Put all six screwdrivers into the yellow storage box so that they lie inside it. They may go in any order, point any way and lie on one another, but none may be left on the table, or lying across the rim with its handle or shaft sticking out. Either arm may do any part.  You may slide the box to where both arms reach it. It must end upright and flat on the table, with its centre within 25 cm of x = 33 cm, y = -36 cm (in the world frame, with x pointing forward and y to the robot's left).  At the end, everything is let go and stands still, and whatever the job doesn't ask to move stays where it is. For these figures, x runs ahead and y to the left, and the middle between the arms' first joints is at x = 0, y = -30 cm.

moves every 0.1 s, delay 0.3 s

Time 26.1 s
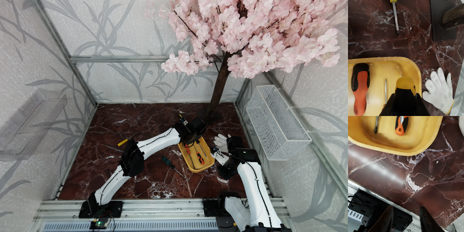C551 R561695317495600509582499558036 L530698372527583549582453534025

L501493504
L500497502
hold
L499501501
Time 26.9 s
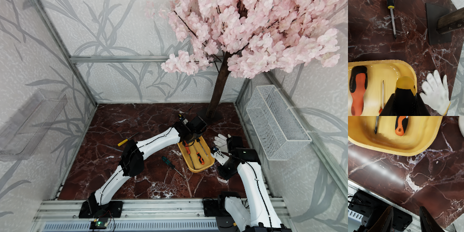C551 R561695317495599509582499558036 L530696374527581551580451534025

L500503499
L500502499
hold
hold
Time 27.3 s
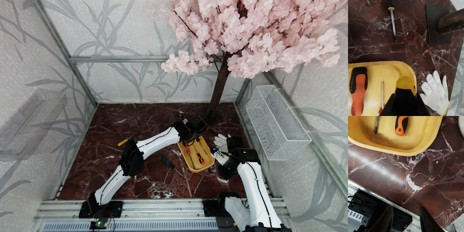C551 R561695317495599509582499558036 L530696374527581551580452535025

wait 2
L505509495
L508519490
L510534487500500499490
L509546487
L510541490
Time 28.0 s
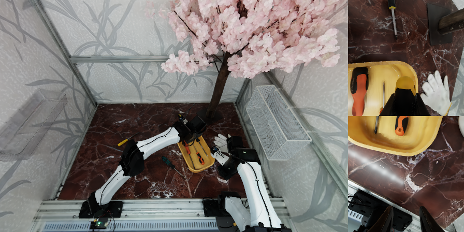C551 R561695317495599509582499558036 L530697374527582551580452535025

L511530495503499496490
L510519500504499496490
L507515501503499497490
L506509500503499498490
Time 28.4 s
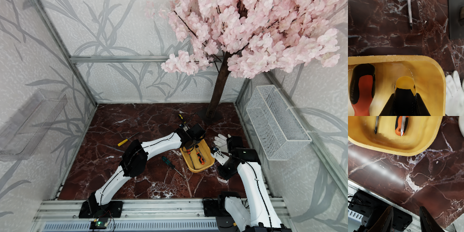C551 R561695317495599509582499558036 L530712371525584549582455536025

L504507498
L502506497
L501507496
L501507495500500501514
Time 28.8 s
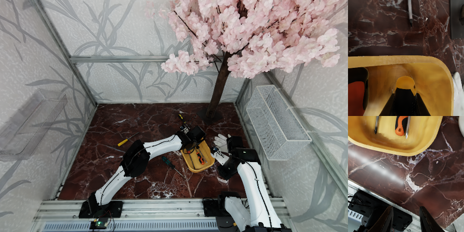C551 R561695317495599509582499558036 L532714372527582551580451536025

L501506495500500501512
L501505495500500501511
L500505496
L499505498
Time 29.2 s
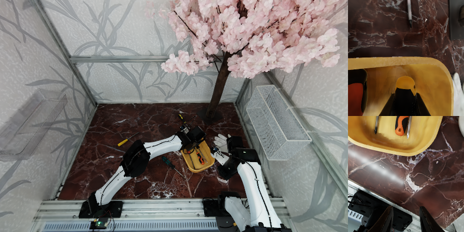C551 R561695317495599509582499558036 L532714372527581552580451536036

L499503500
L498483501
L498463501
R493498503500499500505 L488443503500502502500
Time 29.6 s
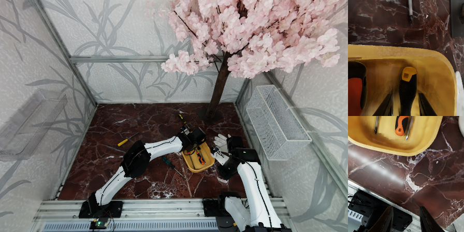C551 R561695317495599509582499558036 L532715371527581552580451535036

R486497505501498500505 L478429505501505503500
R466497511502497501512 L452441506500510508500
R450498518503497502509 L433447510501514510500
R432500525503499504514 L416457516502517512500
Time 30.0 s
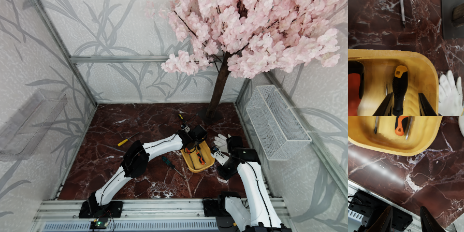C551 R559695317496600508581499559040 L532707371525582551581453535036

R423502530504502505510 L412467517502521513500
R417505534506503505505 L416475515502524512500
R414506536507503506500 L421478513502527511500
R412506538509503508500 L423478513502528510500
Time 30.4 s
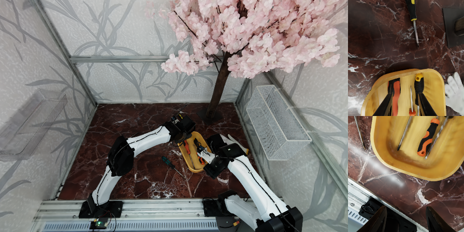C551 R540696321494600506572500569058 L506698375519586548590466527036

R410507538508502508500 L424477514503529510500
R416509534508500508500 L431480512503528509500
R422509531507499507500 L437483508503528509500
R442508523506500506500 L456487502502524506500
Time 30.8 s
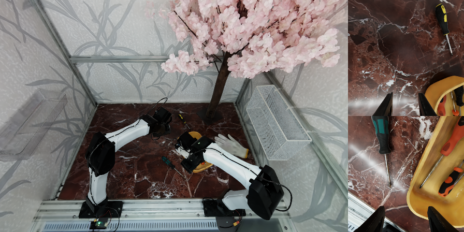C551 R513700330491599508570500572058 L477697381515589543597479510036

R458506517505500505500 L472490497501520504500
R477503510504501504500 L490488494501515501500
R487500506503501503500 L499485494502511499500
R491498503503500502500 L503483494502507497500
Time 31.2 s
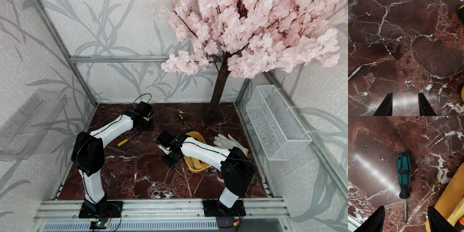C551 R493705337486598512568501573058 L458697385513591540599488493036

R493498502 L502483495502505497500
R494499501 L502482495502504497500
R494499501 L502482495502504496500
R495499501 L501484496502503497500
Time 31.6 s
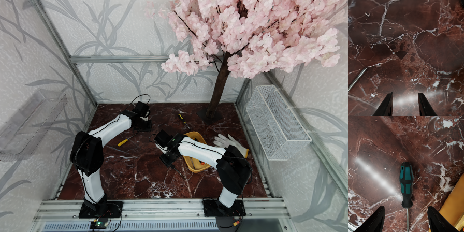C551 R491705339485598513568501573058 L457698385514591539599490486036

R496499501 L500490498
R498500501 L499499499
L498503500
L499503500
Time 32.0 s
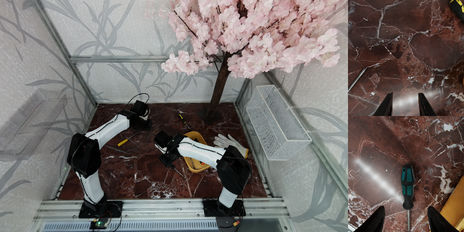C551 R490705339484598515568500573058 L458693384519589541598488482036

L499503501
L500502501
L500502501
L500502501
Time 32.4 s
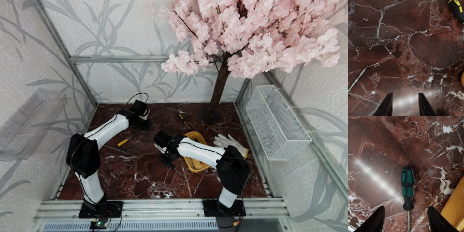C551 R490705339484598515568500573058 L458693383519590540598487482036

L500502501
L500502501
L500502501
L500502501
L500502501
L500502501
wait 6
R499509503
R497518506500498500500
R495532508
R494543509
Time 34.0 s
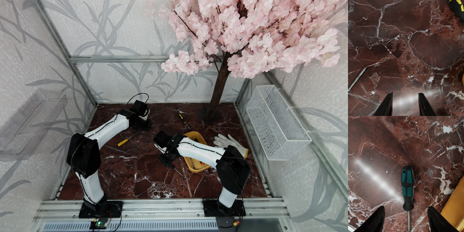C551 R490705339484598515568500573058 L458694383519590540598487482036

R494542508
R493535508
R493522507501498502500
R495513507501498503500
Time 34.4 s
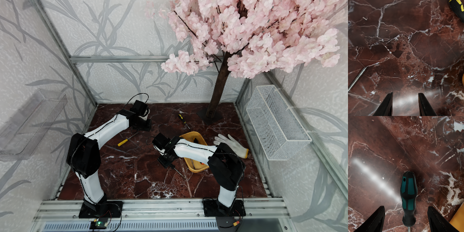C551 R488717340486598513567499574058 L458694383519590540598487482036

R498508504
R501505502
R503505501
R504505500
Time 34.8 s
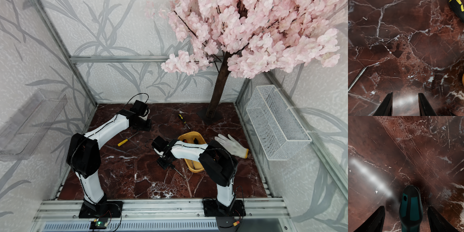C551 R486722342484598515566499575058 L458694383519590540598487482036

R505505499
R505505499
R505504499
R503502500
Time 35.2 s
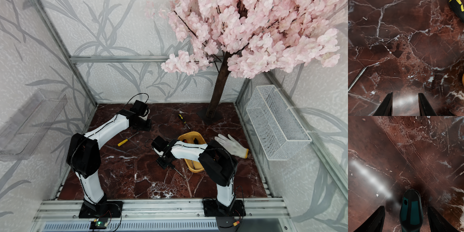C551 R485722343483597516566499575058 L458694383519590540598487482036

hold
hold
hold
hold
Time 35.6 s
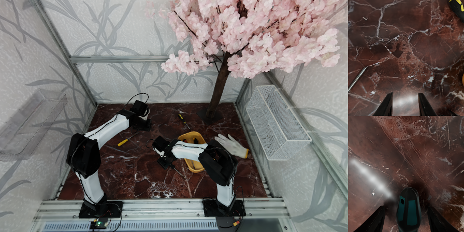C551 R486723343484598514566500575058 L458694383519590540598487482036

R500500500500501500460
R500501500500501500460
R500500500500501500461
R500500499500500500472
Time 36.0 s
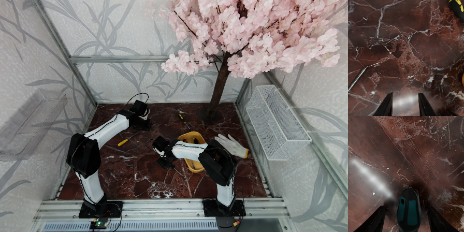C551 R486723343483598514566500575039 L458693384519590540598487482036

R500500499500500500472
R500501499500500500472
R502478498
R504456497
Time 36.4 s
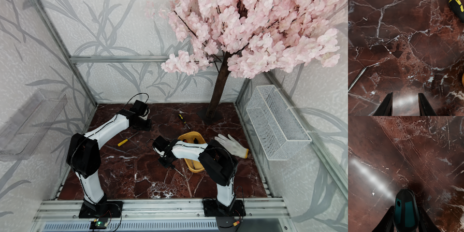C551 R486723343483598514566500575029 L458693384519590540598487482036

R518431499500504499490
R527408505502507501490
R545416521503513502490
R560438532501518500490
R573467540498521498490
R575482543497522497490
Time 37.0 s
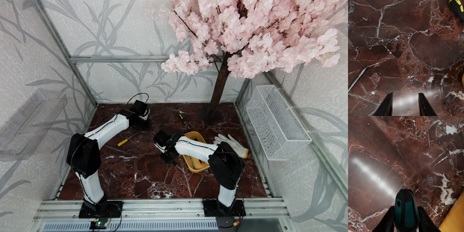C551 R492703345483597516570500571029 L458693384519590540598487482036

R566488541499519499490
R555491540501516500490
R536500530501510501490
R523508522501506501490
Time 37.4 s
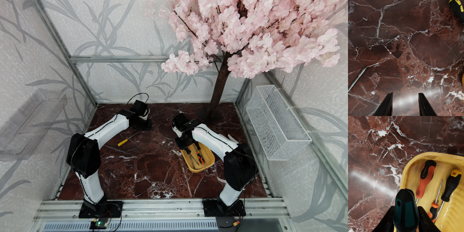C551 R517697361490598518588500548029 L458693384519590540598487482036

R508503514502502501490
R501498509503500501490
R497495504503499501490
R497495503503498501490
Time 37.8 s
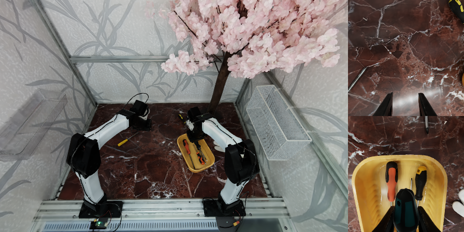C551 R529700368493598518593500537029 L458693384519590540598487482036

R498495502
R498494502
R498494502
R498494501
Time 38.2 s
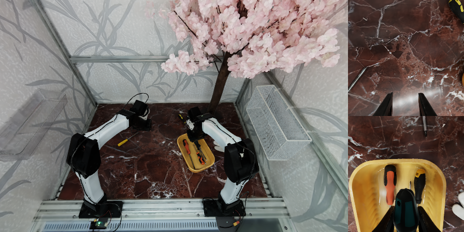C551 R528701369493598518593500537029 L458693384519590540598487482036

R499494502
R499494501
R500495501
R500495501
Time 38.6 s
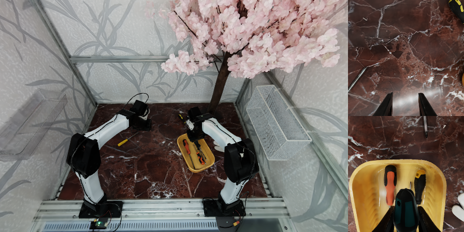C551 R528700369492598519592500538029 L458693384519590540598487482036

R500495501
R499496501
R500498501
hold
hold
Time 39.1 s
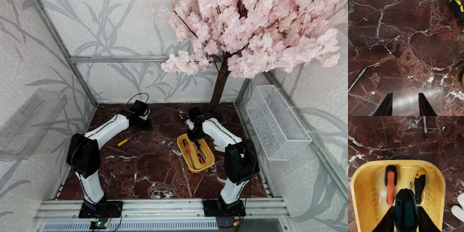C551 R528699369492598520592500539029 L458693384519590540598487482036

R496509499
R492517497500499500490
R493532497
R494545495
R496546497
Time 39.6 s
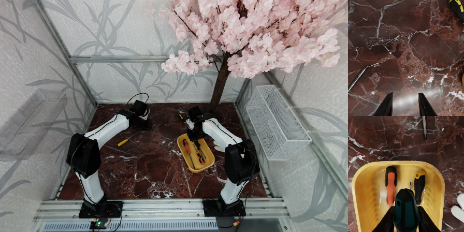C551 R528700370491597521592500539029 L458693384519590540598487482036

R497543501
R497534503
R498528502
R498520500
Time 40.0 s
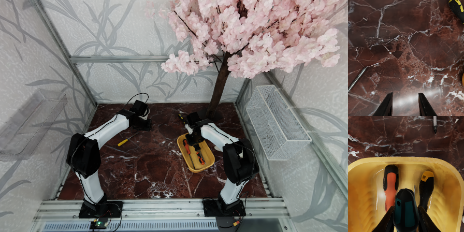C551 R527710368491597521592500540029 L458693384519590540598487482036

R499517498
R500516496497501499490
R501517495496501498490
R501517494495501498514
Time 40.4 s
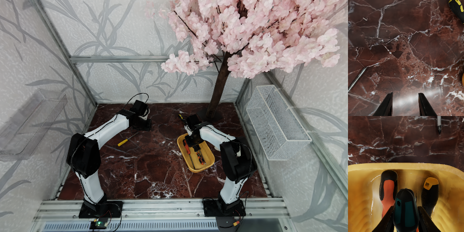C551 R526713370490597523592500540029 L458693384519590540598487482036

R501515494495500498512
R501509495497500499511
R501504497
R501502498
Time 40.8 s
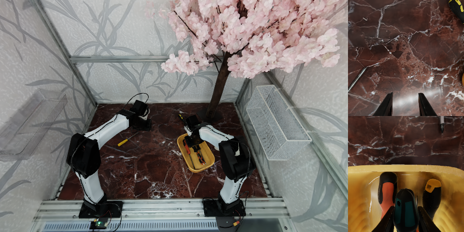C551 R526716369491597521592500540041 L458693384519590540598487482036

hold
R500481500
R500461500
R498444512502499501500
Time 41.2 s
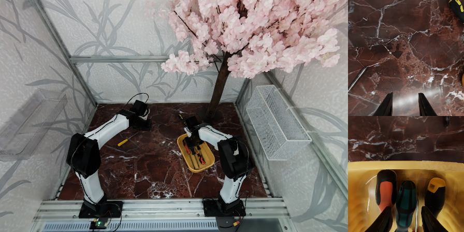C551 R526717369491598520592500540041 L458693384519590540598487482036

R495431524505499502500
R491447544507497504500
R490469558508495504500
R488497572507494504507
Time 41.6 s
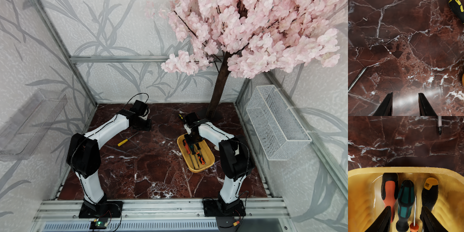C551 R524706373491597522592500540041 L458693384519590540598487482036

R489513579507493503507
R488511581510493504509
R486502580513493506506
R489497562512494505505
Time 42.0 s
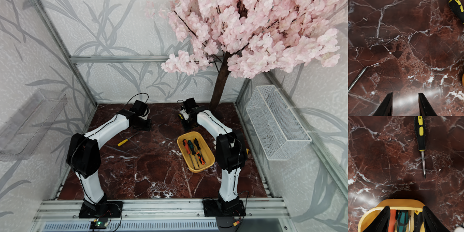C551 R519701394486595529590501543047 L458693384519590540598487482036

R492497546510495504500
R498497525506496503500
R500495514505497502500
R502492510504498502500
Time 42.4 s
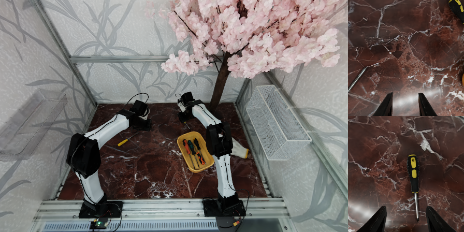C551 R514706415480591537588500547055 L458693384519590540598487482036

R503491510504499501500
R503492508503499501500
R504492508503499501500
R503493508503500501500
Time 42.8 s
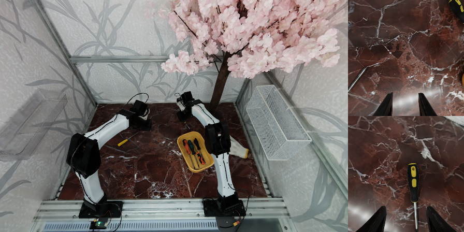C551 R513706416479590537587500549055 L458693384519590540598487482036

R502495506
R500497503
R499499501
hold
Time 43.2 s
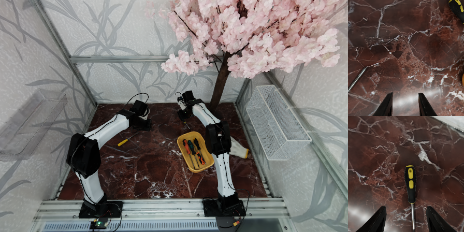C551 R515704418478589539587500549055 L458693384519590540598487482036

hold
R498509508500497500500
R497518517500494500500
R494533523500494500500
R494546523498495500500
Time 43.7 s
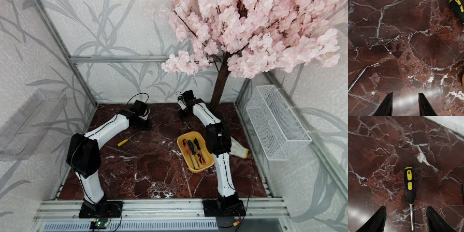C551 R514704419477589540587500550055 L458693384519590540598487482036

R493545517497497499500
R491537514
R493521509
R494510505
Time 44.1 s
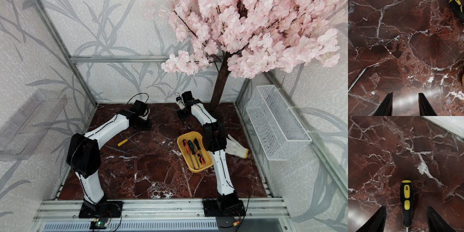C551 R512716427475589539584500554055 L458693384519590540598487482036

R496503502
R497502500
R498503499
R498503499
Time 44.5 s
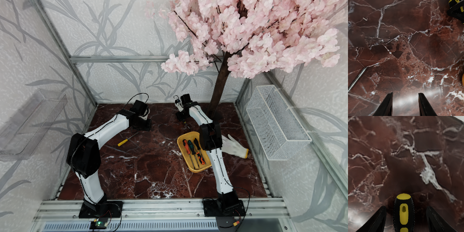C551 R511722430475589538584500554055 L458693384519590540598487482036

R498503499
R499503499
R500502499
hold
hold
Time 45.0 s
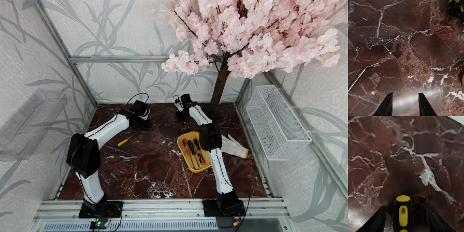C551 R511722430475589538584500554055 L458693384519590540598487482036

hold
R500501499500500500460
R500501499500500500460
R500501499500500500465
R501501499500500500476
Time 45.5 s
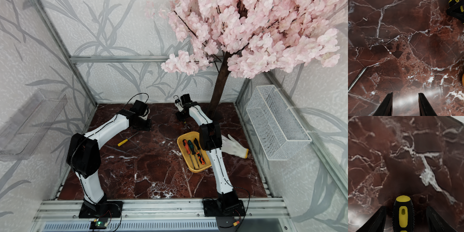C551 R511722430475589538584500554035 L458693384519590540598487482036

R501501499500500500476
R500501499500500500476
hold
hold
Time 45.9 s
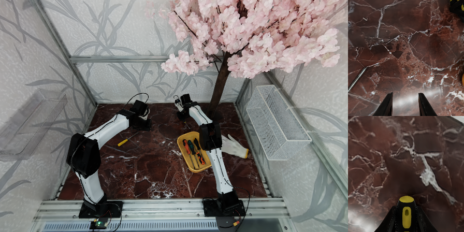C551 R511722430475589538584500554025 L458693384519590540598487482036

R502482496
R504464493
R513439476 L492498498499502502500
R522415460 L485496496498505503500
R524410447502502501490 L462499490495514508506
R523414447506503502490 L444501484493522513506
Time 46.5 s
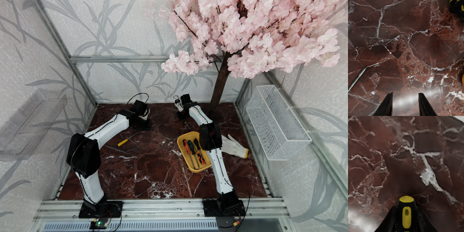C551 R511722428476590536584501554025 L458693384519590540598487482036

R525440436506506502490 L425507475490532517507
R527464428504508501490 L416509468488540518500
R528479424503510501490 L420512464487543516500
R526479427506511501490 L427515462486544514500
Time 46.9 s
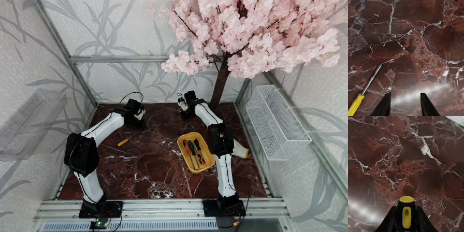C551 R518700408476590536584501554025 L442696383514594532596496471042

R523479437508511502490 L451516466487537509500
R521482445509510502490 L470519470489530506500
R514491464508508502490 L489516476491521503500
R509500476507506501490 L498514480492514501500
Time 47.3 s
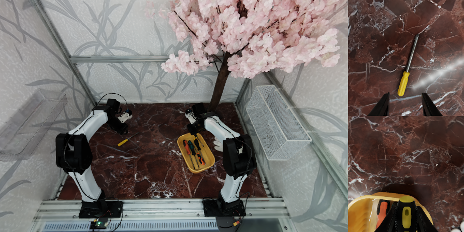C551 R529700378480592534589502546025 L414698378508598520582505443044

R503499493506505501490 L502510484493509500500
R500494502505503501490 L502509486493506499500
R499486508506503501490 L502509486493504499500
R499485508506502501490 L502508487494503499500
